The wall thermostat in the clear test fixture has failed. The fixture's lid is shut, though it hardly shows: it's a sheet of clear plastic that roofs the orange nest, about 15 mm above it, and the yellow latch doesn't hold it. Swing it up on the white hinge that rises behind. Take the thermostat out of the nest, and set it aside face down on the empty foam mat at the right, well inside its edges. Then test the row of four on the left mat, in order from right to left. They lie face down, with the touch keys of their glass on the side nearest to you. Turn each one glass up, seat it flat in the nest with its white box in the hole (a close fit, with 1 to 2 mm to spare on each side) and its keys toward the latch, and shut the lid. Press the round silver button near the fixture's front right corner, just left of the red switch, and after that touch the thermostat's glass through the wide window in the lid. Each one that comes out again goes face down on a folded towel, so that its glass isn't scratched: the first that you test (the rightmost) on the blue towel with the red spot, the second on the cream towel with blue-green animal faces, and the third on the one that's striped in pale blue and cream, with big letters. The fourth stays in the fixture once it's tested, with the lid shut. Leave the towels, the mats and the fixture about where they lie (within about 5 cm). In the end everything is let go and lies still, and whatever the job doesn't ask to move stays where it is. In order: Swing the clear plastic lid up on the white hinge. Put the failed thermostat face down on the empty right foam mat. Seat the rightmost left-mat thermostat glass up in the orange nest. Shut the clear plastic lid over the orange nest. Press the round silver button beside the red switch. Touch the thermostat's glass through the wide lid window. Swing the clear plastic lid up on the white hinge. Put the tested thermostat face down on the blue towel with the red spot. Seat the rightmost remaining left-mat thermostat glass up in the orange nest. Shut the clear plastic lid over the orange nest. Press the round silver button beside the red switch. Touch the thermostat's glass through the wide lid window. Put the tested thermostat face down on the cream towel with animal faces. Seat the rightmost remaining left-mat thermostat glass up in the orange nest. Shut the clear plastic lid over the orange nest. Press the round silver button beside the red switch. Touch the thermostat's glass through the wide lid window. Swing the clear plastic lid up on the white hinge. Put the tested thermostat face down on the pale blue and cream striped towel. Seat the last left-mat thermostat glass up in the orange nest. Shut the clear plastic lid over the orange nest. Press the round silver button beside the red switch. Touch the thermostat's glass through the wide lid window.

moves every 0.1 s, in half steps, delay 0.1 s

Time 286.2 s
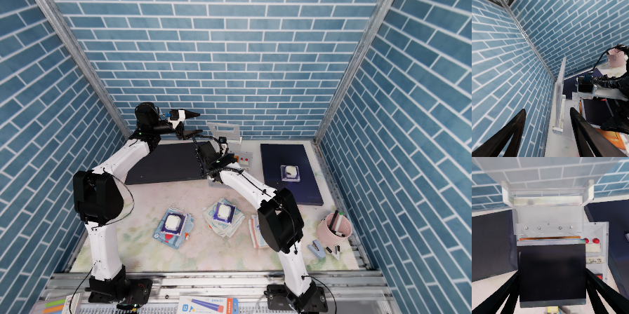C550 R488662377511568573599499486087 L467617392598501519516550415066

hold
hold
R498496499
R498496499
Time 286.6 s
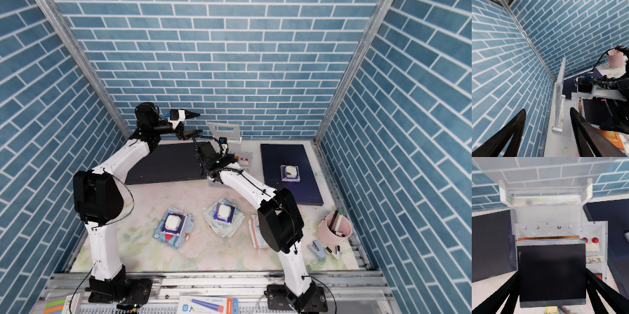C550 R489662377512568572599499486087 L467617392598501519516549414066

R498496499
R498496499
R498496499
R498496499
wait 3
R498496499
hold
hold
R497500501
R499502504501498503490
R496508505
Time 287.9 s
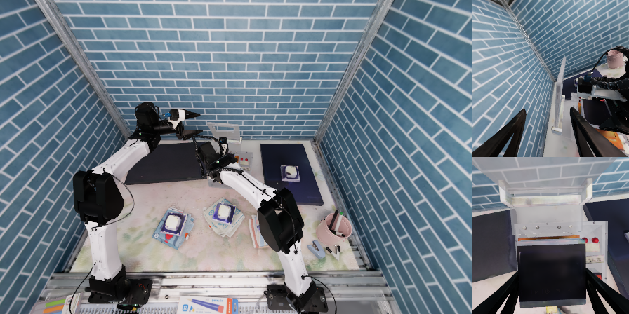C550 R489662377511568573599499486087 L467617392598501519516549414066

R498514506503498503490
R498512506503496503490
R498512506
R498506508
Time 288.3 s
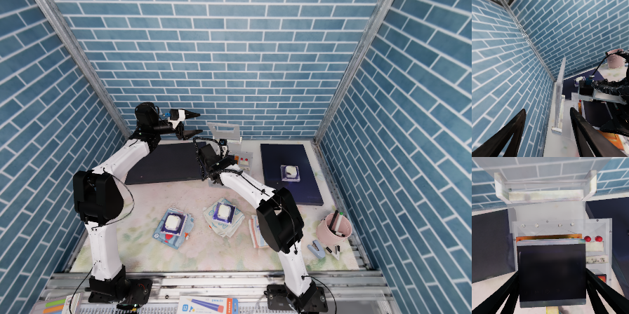C550 R489666377511568573599499486087 L467617392598501519516549414066

R498498508
R498498506
R499498504
hold
